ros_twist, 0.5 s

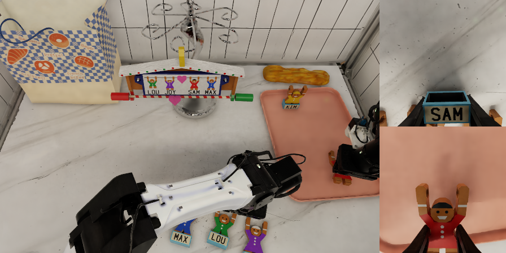R 309 -406 50, 17 2 -99, -21 -98 -6, 35. L 231 -129 25, 19 -6 -98, -25 -97 1, 47. Camera 4 5 714, 56 -1 -83, -1 -100 1

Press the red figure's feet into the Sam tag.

right_twist: {linear: {x: -0.007, y: 0.110, z: 0.037}, angular: {x: 0.44, y: -0.02, z: -0.01}}
right_gripper: {position: 0.000}
left_twist: {linear: {x: -0.013, y: 0.041, z: 0.050}, angular: {x: -0.40, y: 0.10, z: 0.08}}
left_gripper: {position: 0.003}
